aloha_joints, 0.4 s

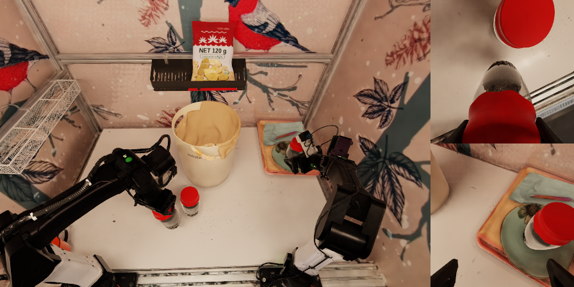R joints -28 90 63 -23 -39 -40, 398 -395 168, 72 33 -61, 44 -90 4, 93. L joints -43 82 79 -79 7 -16, 182 115 191, 0 -15 -99, -45 -88 13, 65. Camera -127 -40 841, 67 -3 -74, -3 -100 1
[-0.743, 1.433, 1.375, -1.385, 0.122, -0.286, 0.70, -0.484, 1.576, 1.093, -0.397, -0.675, -0.703, 0.99]

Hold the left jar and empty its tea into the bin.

[-0.662, 1.308, 1.341, -1.401, 0.270, -0.230, 0.26, -0.489, 1.357, 0.856, -0.100, -0.885, -0.634, 1.00]
